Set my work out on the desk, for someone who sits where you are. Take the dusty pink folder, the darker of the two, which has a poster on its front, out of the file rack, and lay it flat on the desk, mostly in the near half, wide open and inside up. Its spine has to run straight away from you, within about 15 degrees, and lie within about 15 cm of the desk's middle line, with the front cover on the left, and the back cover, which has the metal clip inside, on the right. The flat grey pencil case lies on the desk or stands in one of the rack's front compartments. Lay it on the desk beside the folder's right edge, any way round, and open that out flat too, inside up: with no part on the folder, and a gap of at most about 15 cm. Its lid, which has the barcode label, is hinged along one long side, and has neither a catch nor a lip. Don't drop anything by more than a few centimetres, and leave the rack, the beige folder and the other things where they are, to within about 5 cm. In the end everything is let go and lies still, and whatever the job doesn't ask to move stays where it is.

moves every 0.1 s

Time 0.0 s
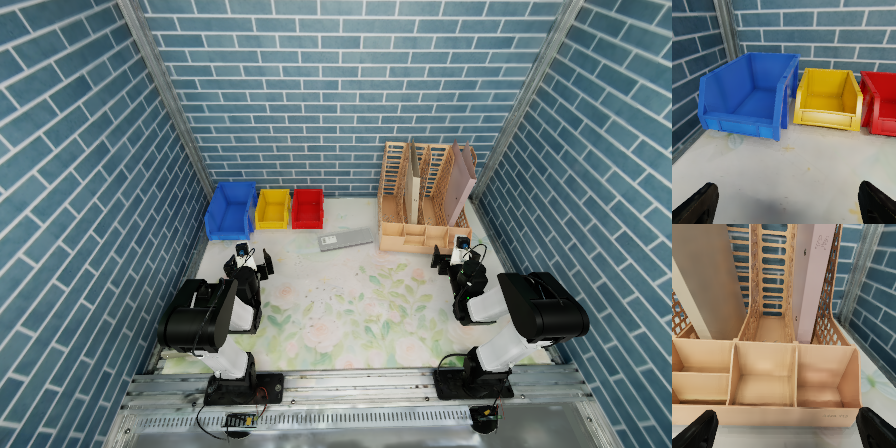C547 R595679392512514598599490490089 L430680384475516596597501525089

L511501505496507502500
L523503511492513505500
L533502516489519507500
L538503518487523509500
L540508517485524510500
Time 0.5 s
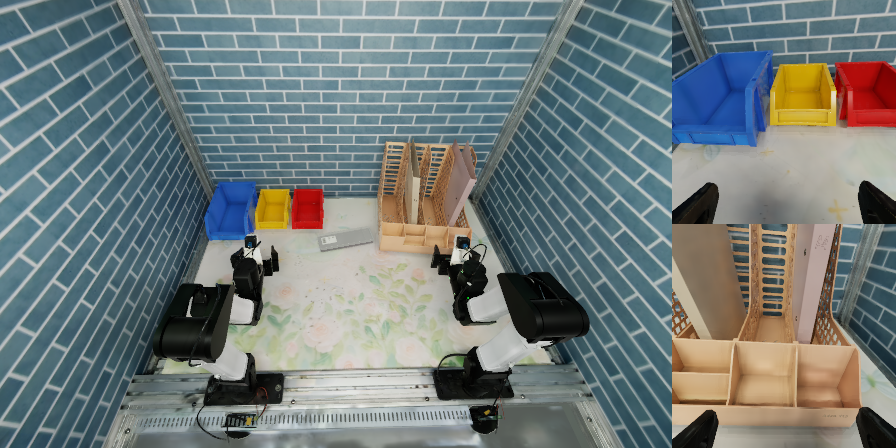C547 R595679392512514598599490490089 L437679389489523597599507510089

L540512514483525510500
L542514513482525510500
L541512512483526510500
L541511512483526510500
L541513511483526510500
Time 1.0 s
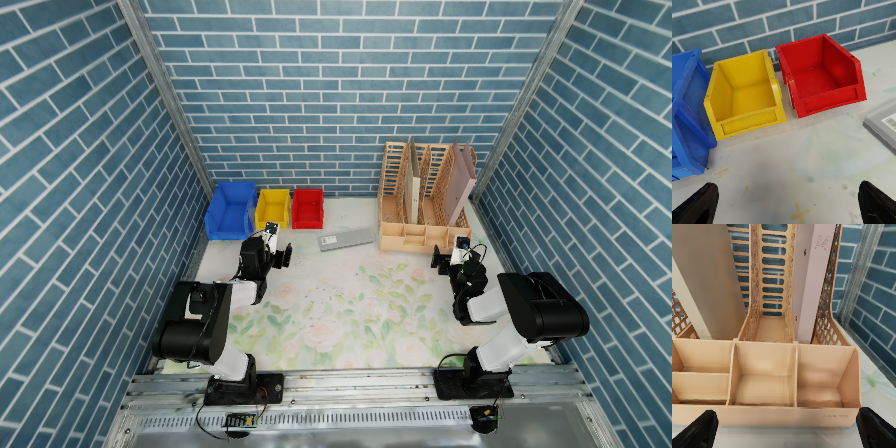C547 R595679392512514598599490490089 L451679397513539591596517479089

L541517510482526510500
L541520507481526510500
L540519506481525510500
L540517506482525510500
L539517505482526510500
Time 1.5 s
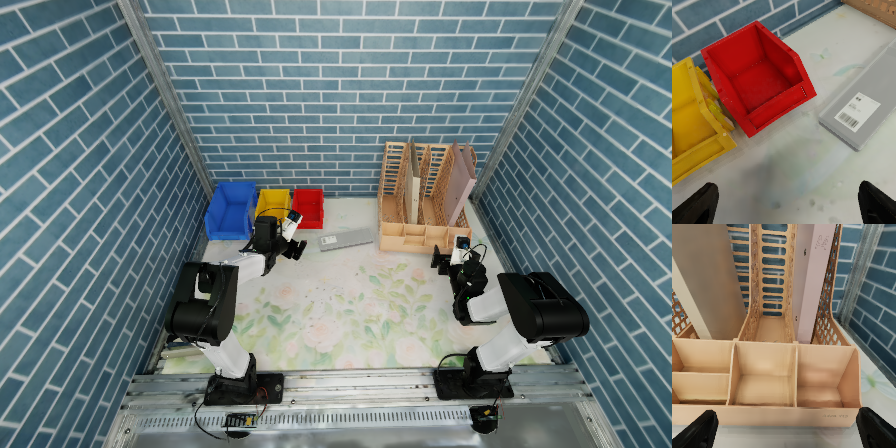C547 R595679392512514598599490490089 L465681405532556576584521449089

L538517504482526510500
L537517503481526510500
L537517501481526510500
L537517499481526510500
L536518497480526510500
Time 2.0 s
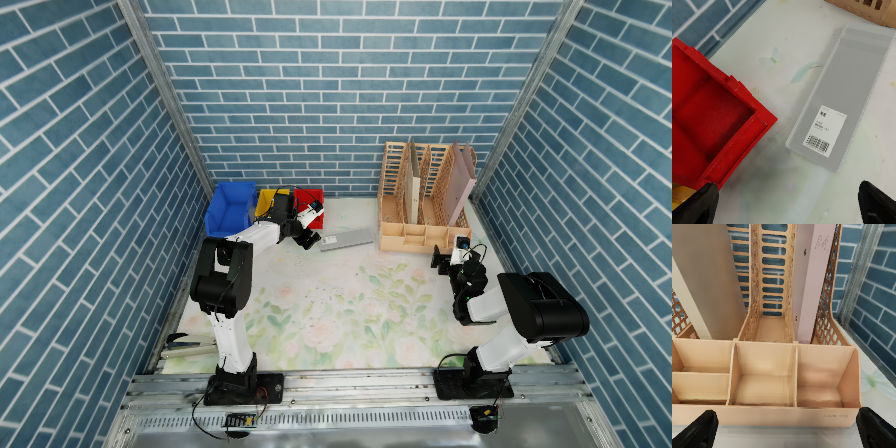C547 R595679392512514598599490490089 L479683413544572554563519425089

L535518496480526509500
L531517494480524509500
L522516488483519507500
L517516484484516506500
L514515484484514505500
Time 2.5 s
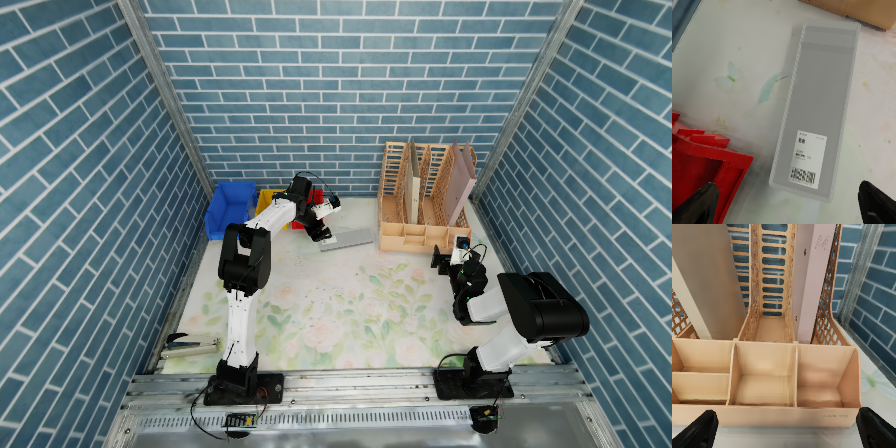C547 R595679392512514598599490490089 L490685418547582533542512410089

L515512489486513504500
L514512489487512503500
L511511486488511503500
L507510485489508502500
L507510486490508502500
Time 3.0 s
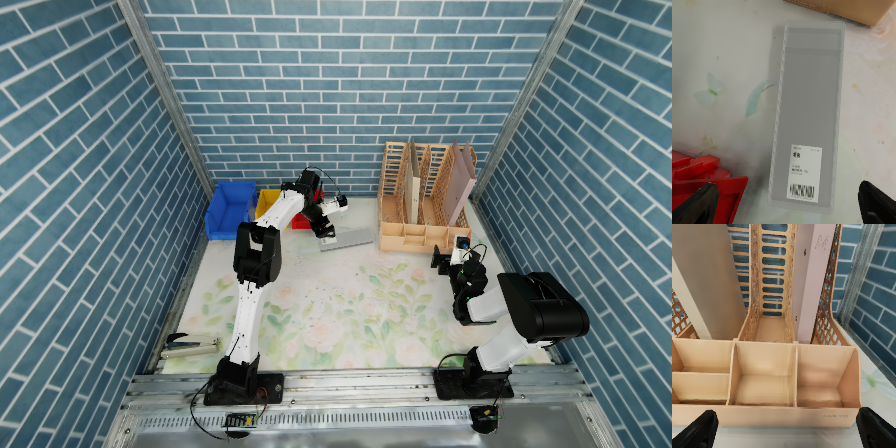C547 R595679392512514598599490490089 L494686419546586522532507406089

L508509488490507502500
L510509490490508501500
L509509489490507501500
L505510486491506501500
L503510484491504500500
